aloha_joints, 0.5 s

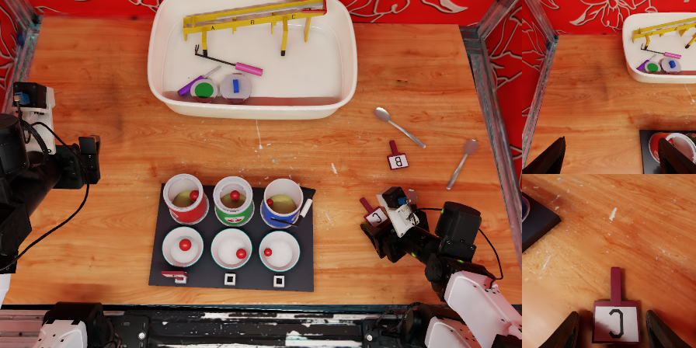R joints -12 63 8 2 -35 -36, 234 -252 14, 60 46 -65, 60 -80 -1, 61. L joints 0 53 62 -49 -1 0, 275 303 267, 77 0 -64, 0 -100 -1, 80. Camera -12 18 860, 38 -3 -93, 1 -100 3
[-0.004, 0.919, 1.081, -0.862, -0.012, 0.006, 0.91, -0.204, 1.097, 0.142, 0.030, -0.611, -0.636, 0.69]

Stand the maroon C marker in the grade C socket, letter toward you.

[-0.004, 0.919, 1.081, -0.862, -0.012, 0.006, 0.92, -0.197, 1.102, 0.140, 0.045, -0.579, -0.611, 0.71]
